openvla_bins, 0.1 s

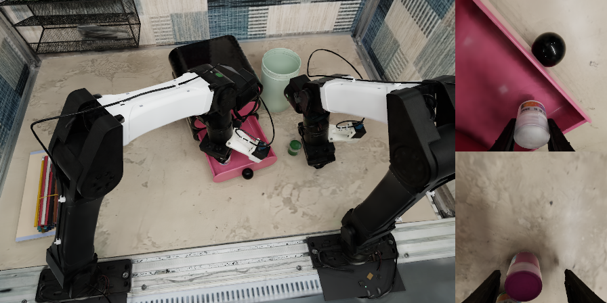R 237 6 793, 24 49 84, 11 84 -53, 70. L -9 6 748, 8 52 85, -41 79 -45, 33. Camera 714, 0 -51 -86

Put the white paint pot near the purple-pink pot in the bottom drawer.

128 128 128 128 128 128 191 128 128 128 128 128 128 0
